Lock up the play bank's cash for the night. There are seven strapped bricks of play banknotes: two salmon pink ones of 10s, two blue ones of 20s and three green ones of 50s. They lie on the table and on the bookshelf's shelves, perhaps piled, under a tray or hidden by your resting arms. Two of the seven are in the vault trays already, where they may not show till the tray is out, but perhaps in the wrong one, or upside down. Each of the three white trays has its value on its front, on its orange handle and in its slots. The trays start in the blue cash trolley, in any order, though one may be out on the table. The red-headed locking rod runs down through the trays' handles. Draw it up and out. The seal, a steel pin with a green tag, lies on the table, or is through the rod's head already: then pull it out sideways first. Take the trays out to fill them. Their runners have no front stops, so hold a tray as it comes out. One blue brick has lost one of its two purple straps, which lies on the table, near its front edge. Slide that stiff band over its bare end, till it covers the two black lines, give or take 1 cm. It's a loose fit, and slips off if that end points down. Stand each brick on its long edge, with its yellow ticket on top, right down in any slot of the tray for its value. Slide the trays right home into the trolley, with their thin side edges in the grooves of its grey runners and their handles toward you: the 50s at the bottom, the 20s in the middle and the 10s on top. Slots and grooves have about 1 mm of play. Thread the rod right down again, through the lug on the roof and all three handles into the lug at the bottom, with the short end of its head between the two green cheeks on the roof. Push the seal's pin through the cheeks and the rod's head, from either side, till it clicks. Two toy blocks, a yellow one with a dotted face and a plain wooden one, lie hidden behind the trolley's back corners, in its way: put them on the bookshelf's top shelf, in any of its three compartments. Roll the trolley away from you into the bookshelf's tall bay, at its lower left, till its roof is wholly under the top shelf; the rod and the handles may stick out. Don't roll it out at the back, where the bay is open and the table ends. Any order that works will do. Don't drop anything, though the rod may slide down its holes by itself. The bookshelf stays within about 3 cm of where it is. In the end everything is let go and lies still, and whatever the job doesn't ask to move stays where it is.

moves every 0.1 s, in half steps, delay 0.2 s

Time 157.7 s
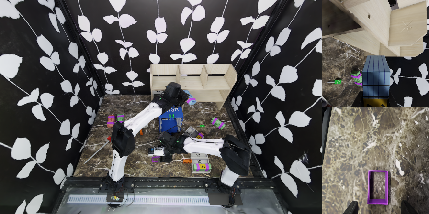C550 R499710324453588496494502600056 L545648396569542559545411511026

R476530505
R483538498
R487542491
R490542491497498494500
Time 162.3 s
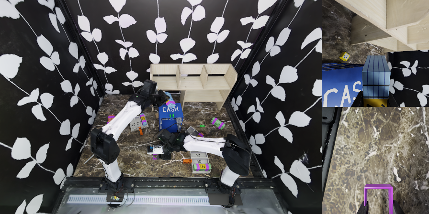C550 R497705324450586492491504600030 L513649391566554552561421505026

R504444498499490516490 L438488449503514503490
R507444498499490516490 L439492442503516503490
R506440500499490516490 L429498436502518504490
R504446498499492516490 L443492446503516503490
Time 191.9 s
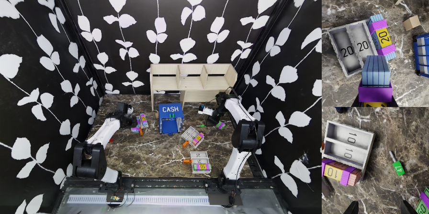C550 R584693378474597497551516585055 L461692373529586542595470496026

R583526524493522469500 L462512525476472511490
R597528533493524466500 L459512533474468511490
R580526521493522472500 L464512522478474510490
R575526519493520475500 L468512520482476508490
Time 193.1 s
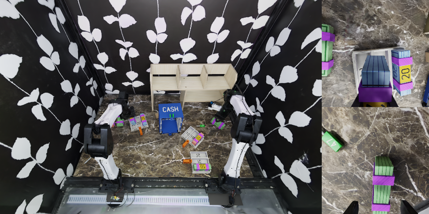C550 R611701392498600500572502569055 L453694391514593535594476524026

R520510496495504490500 L484540497493492505490
R518512495494504492500 L487540496493492505490
R515510495495504493500 L487536496493492505490
R511506497496502496500 L489528498493492505490
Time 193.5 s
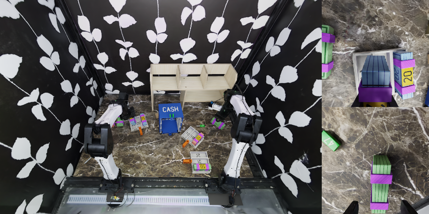C550 R611701392499600499573501569055 L452696391514592536594476525026

R506500497 L487522496493492505490
L488522495493492505490
L487522494492492506490
L487522491492494506490
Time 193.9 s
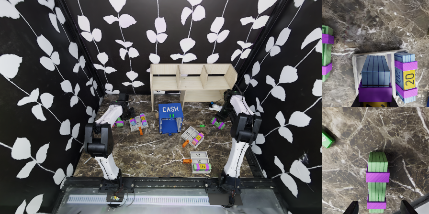C550 R613703392502600498573500568055 L452697392514592537594476525026

L488520492492494506490
L490518491492494503490
L493514493493496502490
L495508493
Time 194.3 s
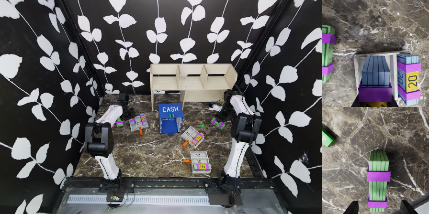C550 R613703392502600497573501568055 L451698392512593536594477526026

L498504493
L500500494
hold
hold
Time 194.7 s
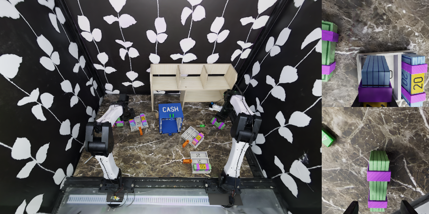C550 R613703392502600497573501568055 L450700391511593534593479528026

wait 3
L503506500499500501490
L504512498497502500490
L504520498494502500490
L504528498492502500490
L503524500494500500490
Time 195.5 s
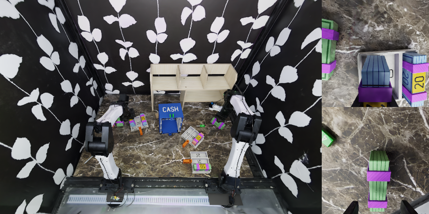C550 R613703392502600497573501568055 L450700391511594533593479529026

L500518500494500500490
L497510500
L496512499
L493512496497498500490
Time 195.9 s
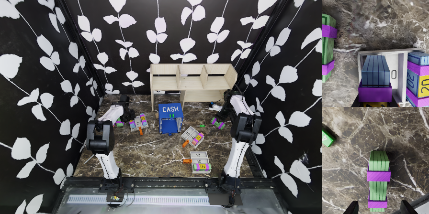C550 R613703392502600497573501568055 L450704390511595530594480529026

L498514493494500500490
L502514491
L502514491
L502512491
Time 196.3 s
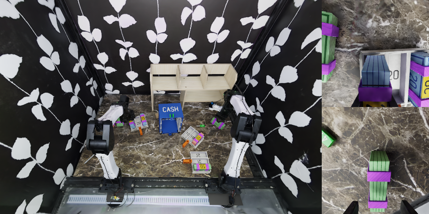C550 R613703392502600497573501568055 L450704390510595529593481530026

L503510494
L501508496
L501508496
L501508496
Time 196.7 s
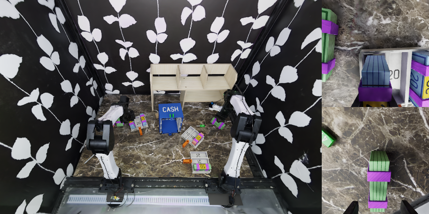C550 R613703392502600497573501568055 L450705389511595528593481530026

L503506497
L501504499
L501504499
L501504499
L501504499
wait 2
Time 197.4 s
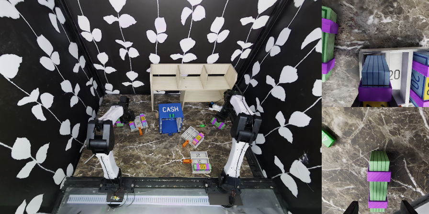C550 R613703392502600497573501568055 L450706389511595528593481531026

hold
L495502493497498506490
L491504489493496510490
L490508491491494513490
L491510492489494515490
L496508496488496513490
L500500500489498512490
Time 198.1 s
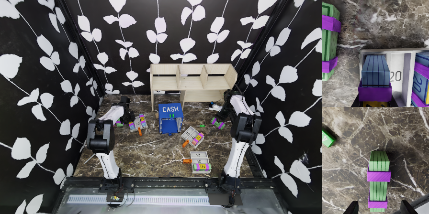C550 R613703392502600497573501568055 L449707388508596526594484532026

L501500501488498511490
L501498501488498511490
L503498503488498508490
L503498503486498506490
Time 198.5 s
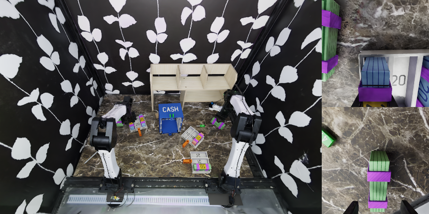C550 R613703392502600497573501568055 L449710388501598519594493533026

L503498508490498505490
L505498512494498503490
L507498517
L507498517
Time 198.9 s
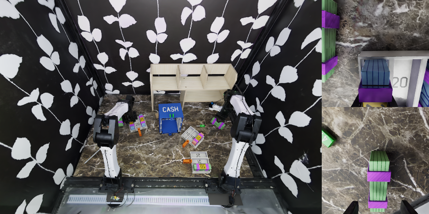C550 R613703392502600497573501568055 L450711389497599513594498533026

L507500517
L505500515
L505500515
L507500517
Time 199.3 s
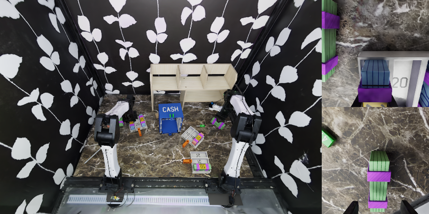C550 R613703392502600497573501568055 L450711389496599511594500533026

L505500515
L505500515
L505500512
L506500511
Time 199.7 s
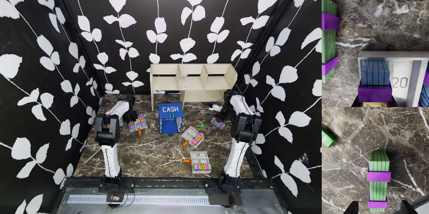C550 R613703392502600497573501568055 L450711389496599510594500533026

L505500510
L503500508
L503500506
L503500506
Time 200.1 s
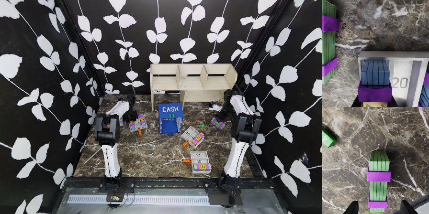C550 R613703392502600497573501568055 L450711390496599511594500534026

hold
hold
hold
R505520507504502498500 L500498500499500499519
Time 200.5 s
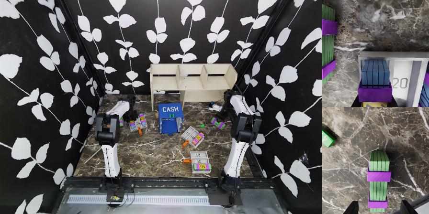C550 R613703392502600497573501568055 L450711391496599512594500534026

R508540515508502497500 L499498499499500499519
R508552510506502497500 L500498497497500500515
R506550500500502497500 L498494490
R504540496 L496476478493500502500
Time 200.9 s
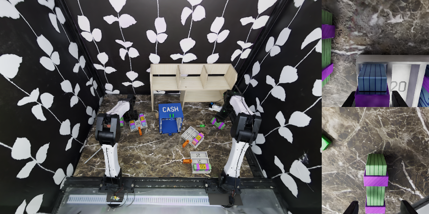C550 R613705393502600499573499568055 L451712392497599513594499534043

R504536490496502499500 L496468469487500502500
R502532486493502499500 L495466466487500502500
R504520490 L497460476493500502500
R504518490 L499462483
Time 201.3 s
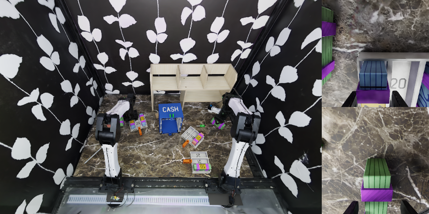C550 R613710393502600499573499568055 L451710391497599511594500534044

R504518490 L499460489500500500500
R504518490 L500460494
R504518490 L498464493503500500500
R504516490 L500460494
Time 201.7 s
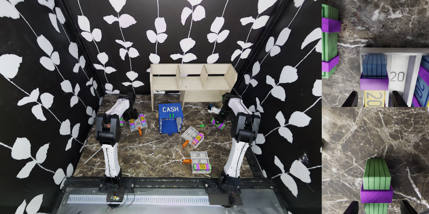C550 R613710393502600499573499568055 L451707391496600509594500534044

R504510493 L500460494506500500500
R503504497 L500460494
L498464493
L498466493
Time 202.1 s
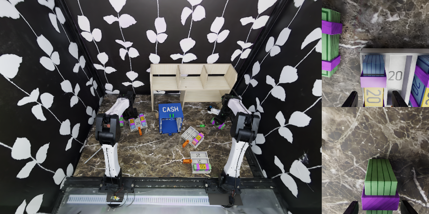C550 R613712392502600497574500567055 L451705392497599510594500534044

L500466494
L500466494
L500466494
L500470494
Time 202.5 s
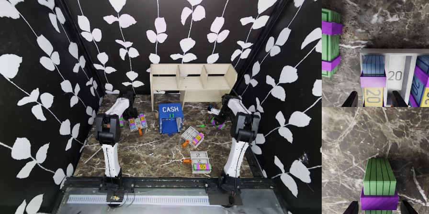C550 R614713392503600497574500567055 L451705392497599510594500534044

L501480496
L500496497
L500504497
L499508499
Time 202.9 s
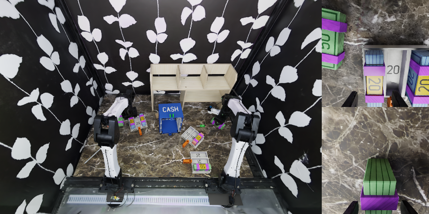C550 R614713392503600497574500567055 L451700391497599513594499534044

L499506499
L499506499
L499506499
L499506499
L499506499
L499506499
L499506499
R500500500500500500460 L499506499
R500500500500500500460 L500506500
R500500500500500500474 L500506500
